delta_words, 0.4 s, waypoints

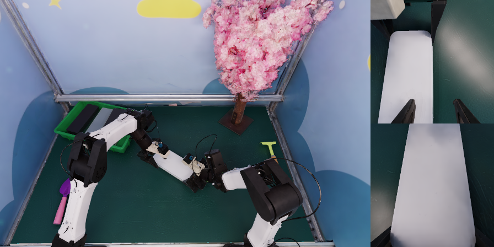R 38 874 445, -60 70 39, 55 0 84, 89. L -95 815 475, 54 77 -35, -55 0 -83, 51. Camera 891, 1 76 65, 100 -2 0

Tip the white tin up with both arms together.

R close 13 L right 11 down 38 near 7 tipaway 0 close 1
